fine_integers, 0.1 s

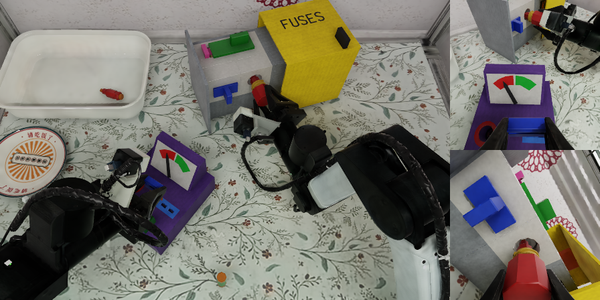R 482 -85 103, 93 37 4, 16 -48 86, 38. L 254 131 149, 71 -51 -49, -58 -82 1, 36. Camera 15 5 708, 49 -1 -87, -1 -100 0
48205,-8525,10305,14472,12458,18737,3781,25388,13124,14872,23565,-7401,13778,3553

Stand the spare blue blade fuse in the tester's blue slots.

48203,-8528,10298,14459,12446,18737,0,24861,12164,15673,22214,-7349,15102,0
